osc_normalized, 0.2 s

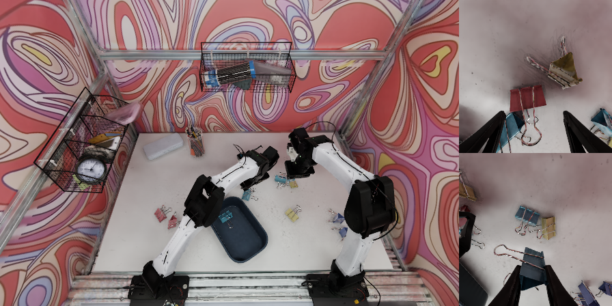R 378 -204 118, 16 4 -99, 12 -99 -2, 30. L 405 -34 42, 32 6 -94, 48 -87 11, 76. Camera -124 63 884, 64 0 -77, -1 -100 0

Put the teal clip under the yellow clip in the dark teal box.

[0.000, 0.000, 0.000, 0.000, 0.000, 0.000, 0.70, 0.002, 0.001, -0.007, 0.001, 0.003, 0.007, -0.60]
